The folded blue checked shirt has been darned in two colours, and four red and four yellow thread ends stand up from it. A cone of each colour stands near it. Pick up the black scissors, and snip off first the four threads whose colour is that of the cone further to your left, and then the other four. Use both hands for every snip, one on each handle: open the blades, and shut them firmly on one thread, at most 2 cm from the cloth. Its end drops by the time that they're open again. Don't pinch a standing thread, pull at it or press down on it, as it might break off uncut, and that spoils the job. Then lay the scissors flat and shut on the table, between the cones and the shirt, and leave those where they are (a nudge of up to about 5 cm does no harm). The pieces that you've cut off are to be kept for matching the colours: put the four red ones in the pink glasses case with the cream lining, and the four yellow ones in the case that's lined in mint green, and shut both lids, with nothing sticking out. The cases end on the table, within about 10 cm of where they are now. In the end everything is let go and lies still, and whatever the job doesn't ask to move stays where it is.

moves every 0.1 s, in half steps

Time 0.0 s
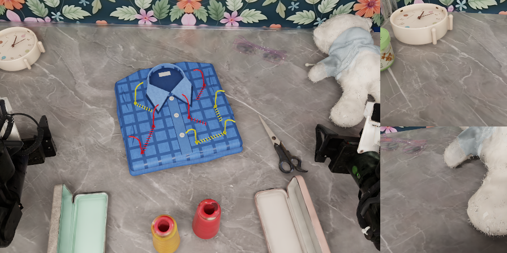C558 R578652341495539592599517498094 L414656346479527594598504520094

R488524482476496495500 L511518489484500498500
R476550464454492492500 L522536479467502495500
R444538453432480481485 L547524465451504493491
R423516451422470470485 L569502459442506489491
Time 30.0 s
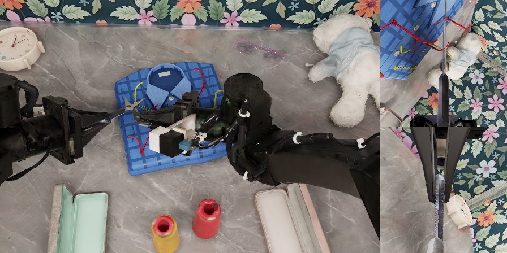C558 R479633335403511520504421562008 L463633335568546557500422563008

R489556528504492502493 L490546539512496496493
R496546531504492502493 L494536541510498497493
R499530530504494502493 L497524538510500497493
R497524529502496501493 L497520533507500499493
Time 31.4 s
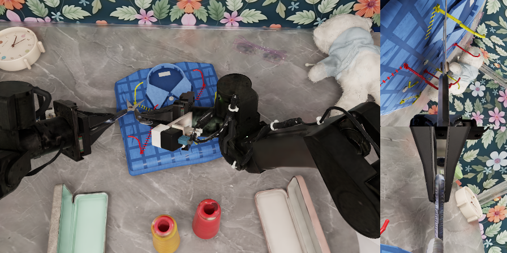C558 R478644343402512517501421562008 L462644343567545559498422562008

L498496504
hold
hold
hold
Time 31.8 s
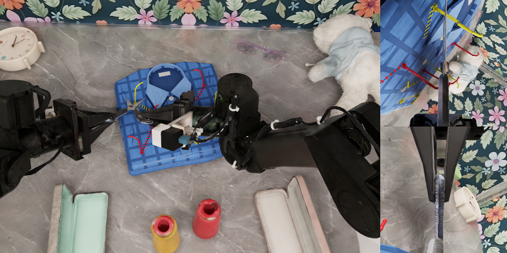C558 R478644343402511517502421561008 L462644343568545559499421562008

hold
R494510498496516488493 L498506499499486508493
R489520495495530476493 L497514497495472517493
R484516491495536470493 L501510492495464522493
R486504486495538470493 L505500487497462523493
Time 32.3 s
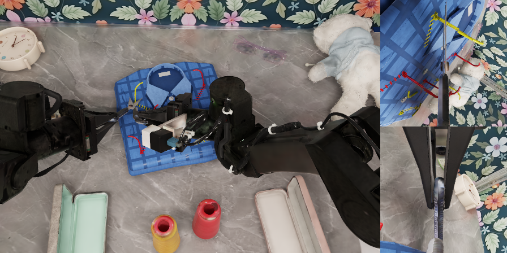C558 R476644343405518528503420561008 L464644344559550564499421562008

R486500486495530474493 L506494485497468518493
R490496487498524480493 L509488489499474513493
R488490487500516485493 L515486489501484507493
R487480484500512489493 L521484487502490505493
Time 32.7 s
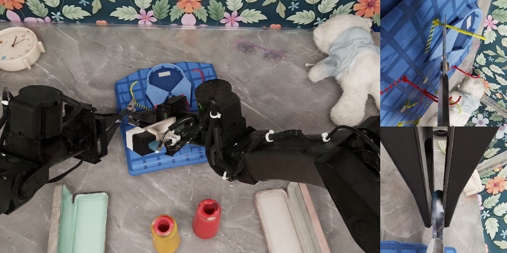C558 R474644342410525536502420560008 L466644343548554570499421562008

R487482484501508492493 L517484490501494503493
R487482484500506494493 L510484491501494503493
R485482485502504496493 L507484492
R485482485 L507486492
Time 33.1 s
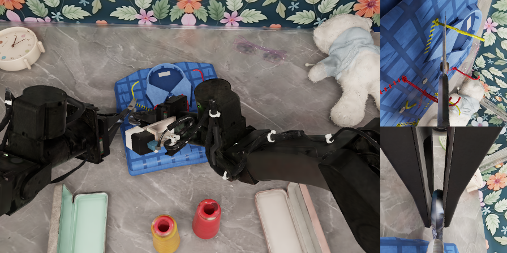C558 R474644342411526537502421561008 L466644343546554570498421562008

R493492486500500500493 L504494491501502498493
R500502489497496501493 L497502490500506496493
R502504490497494503493 L497504490500510496493
R505506489498492506493 L501508487499512493493
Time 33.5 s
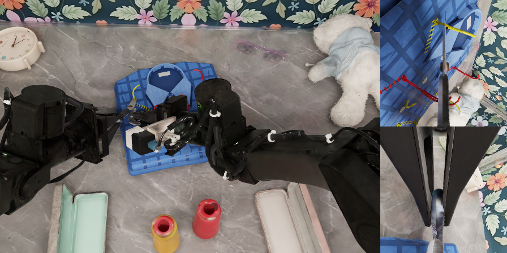C558 R474644342411526537502421561008 L466643343547554570498421562008

R502504486497488507493 L501506487499516493493
R502504484497486507493 L503508486499518491493
R503500482497480512493 L504508484499524487493
R503496482500476515493 L507506483501530483493
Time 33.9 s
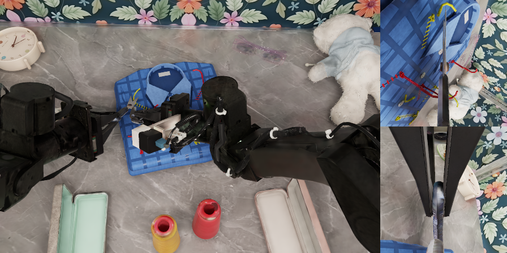C558 R475643343407521532503420560008 L465642343553551567499421561008

R508504490498476514493 L496510494501528483493
R513512501499480513493 L486514503499522482493
R506510500499484508493 L488512502499516487493
R503504499500490504493 L494506500501510492493
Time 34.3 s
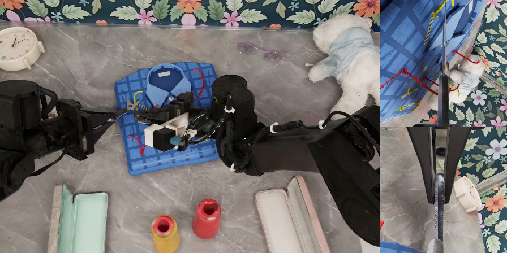C558 R477644344404515523502421561008 L463644344563548561499422562008

R502500496 L498500499502506494493
R500500496
R500502496
R500502496
